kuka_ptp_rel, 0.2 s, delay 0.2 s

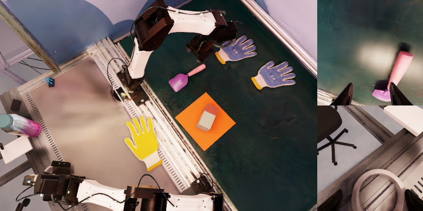R joints 140 146 119 -18 -1 -1, -491 130 37, -54 46 -70, 64 77 1, 98. L joints -14 107 82 -72 -10 -26, 312 247 83, -6 21 -98, 17 -96 -22, 59. Camera -103 -73 898, 16 24 -96, 83 -56 0

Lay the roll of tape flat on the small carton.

R: PTP_REL {A1 -0.04, A2 0.08, A3 0.28, A4 -0.29, A5 -0.14, A6 0.00}
R: GRIP(72.2)
L: PTP_REL {A1 -0.36, A2 -2.90, A3 -6.13, A4 2.82, A5 -6.77, A6 -5.29}
